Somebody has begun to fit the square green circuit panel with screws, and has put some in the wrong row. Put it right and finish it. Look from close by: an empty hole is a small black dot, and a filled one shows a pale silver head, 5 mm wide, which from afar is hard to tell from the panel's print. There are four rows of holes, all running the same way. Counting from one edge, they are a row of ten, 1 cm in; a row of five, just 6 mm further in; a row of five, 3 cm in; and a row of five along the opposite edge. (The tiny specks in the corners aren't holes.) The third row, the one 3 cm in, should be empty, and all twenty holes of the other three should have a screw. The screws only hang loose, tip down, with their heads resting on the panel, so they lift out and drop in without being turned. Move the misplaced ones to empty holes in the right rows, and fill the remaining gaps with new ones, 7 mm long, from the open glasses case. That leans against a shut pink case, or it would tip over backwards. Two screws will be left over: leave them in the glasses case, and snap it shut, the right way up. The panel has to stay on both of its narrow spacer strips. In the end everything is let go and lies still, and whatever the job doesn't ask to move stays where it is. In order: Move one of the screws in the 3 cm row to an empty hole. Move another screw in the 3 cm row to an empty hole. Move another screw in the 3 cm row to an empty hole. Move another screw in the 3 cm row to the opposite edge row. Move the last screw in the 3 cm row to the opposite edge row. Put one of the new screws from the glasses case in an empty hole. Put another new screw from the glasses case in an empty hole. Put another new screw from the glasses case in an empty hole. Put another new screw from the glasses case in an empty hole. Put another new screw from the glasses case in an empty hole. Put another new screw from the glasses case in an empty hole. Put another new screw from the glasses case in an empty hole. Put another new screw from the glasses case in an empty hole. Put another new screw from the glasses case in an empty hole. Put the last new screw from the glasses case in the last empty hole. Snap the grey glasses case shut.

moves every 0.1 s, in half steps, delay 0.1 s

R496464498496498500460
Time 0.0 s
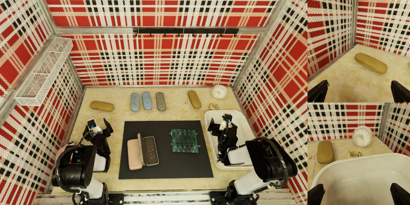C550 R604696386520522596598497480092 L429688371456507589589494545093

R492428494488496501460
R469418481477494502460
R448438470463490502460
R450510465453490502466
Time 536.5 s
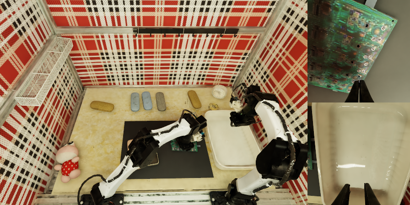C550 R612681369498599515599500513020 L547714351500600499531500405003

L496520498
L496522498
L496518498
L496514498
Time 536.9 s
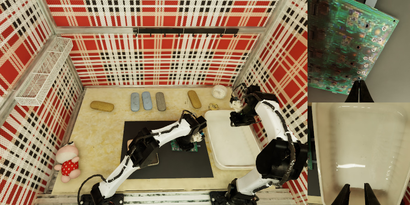C550 R612681369498599515599500513020 L547715351499600499531499405003

L498506499
hold
hold
hold
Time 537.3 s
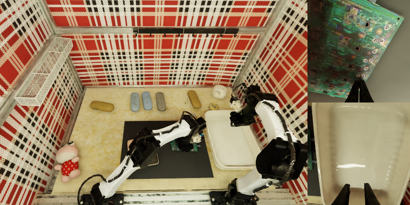C550 R612681369498599515599500513020 L547717351498600498531499405003

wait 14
L502502501500520500500
L502506501500540500500
L502508501500536500500
L504508502501526498500
L504508502501514498500
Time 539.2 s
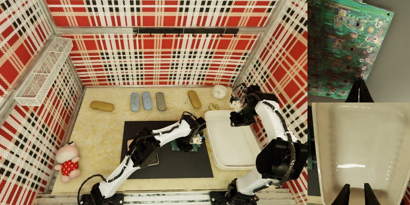C550 R612681369498599515599500513020 L547717351498600498518499402003

L504506502503508499500
L503502504
L503500504
L504500502
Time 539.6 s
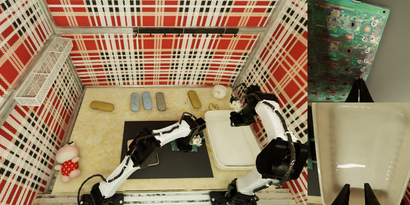C550 R612681369498599515599500513020 L547718351498600498514499401003

L504498502
hold
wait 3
L505472503503500495500
L512444503505500489500
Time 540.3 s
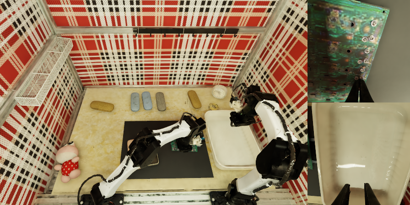C550 R612681369498599515599500513020 L547718351498600498513499401003

L513434504508500488500
L514430507510500485500
L520444494506500487500
L524460483504498491500
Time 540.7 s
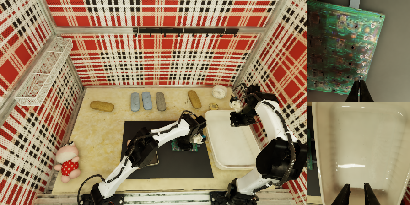C550 R612681369498599515599500513020 L548713351502600501513501401003

L521476479
L511482483498486499500
L499484493494472504500
L488488501493468505500
